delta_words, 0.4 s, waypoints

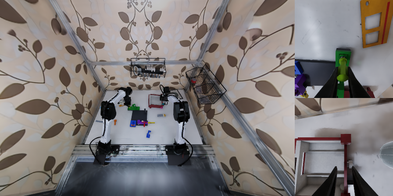R 161 822 662, -14 84 52, 98 18 -1, 34. L -228 822 574, 0 100 0, -6 0 100, 21. Camera 896, -2 77 64, 100 2 0

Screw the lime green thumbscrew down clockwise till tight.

R right 1 down 4 near 4 tipnear 2 tipright 1 open 1 L close 21
